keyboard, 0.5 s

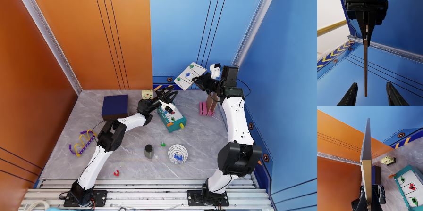R 188 499 604, -61 31 73, 54 83 10, 5. L 86 577 607, 80 -53 28, 53 85 8, 43. Camera 879, 0 76 65, 100 0 0

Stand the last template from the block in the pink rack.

R> d2 w1 i1 l1 x5 L> a2 r1
